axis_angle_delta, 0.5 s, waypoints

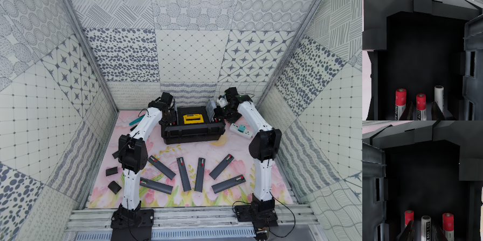R 516 -173 176, 35 36 -87, 7 -93 -36, 18. L 486 122 176, 41 -19 -89, 8 -97 25, 19. Camera -112 91 877, 65 -4 -76, -4 -100 2

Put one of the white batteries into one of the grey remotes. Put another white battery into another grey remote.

right position: -0.3 -0.1 -0.5; rotation: -0.46 0.78 -0.42 1.2; gripper: 0.4
left position: -0.3 0.1 -0.4; rotation: 0.16 0.98 0.10 1.2; gripper: 0.5
